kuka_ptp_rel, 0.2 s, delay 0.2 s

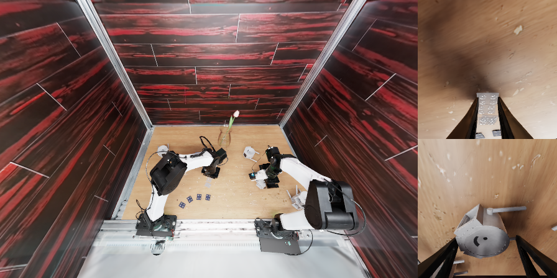R joints 2 88 51 -52 0 -96, 247 -293 49, 2 0 -100, 99 14 2, 93. L joints -45 119 81 -52 0 -29, 265 35 13, 0 0 -100, -29 -96 0, 32. Camera -58 26 795, 63 4 -78, 5 -100 -1

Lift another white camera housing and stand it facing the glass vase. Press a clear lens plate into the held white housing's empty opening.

R: PTP_REL {A1 0.13, A2 0.59, A3 -0.04, A4 0.27, A5 0.12, A6 -0.14}
R: GRIP(94.0)
L: GRIP(24.3)
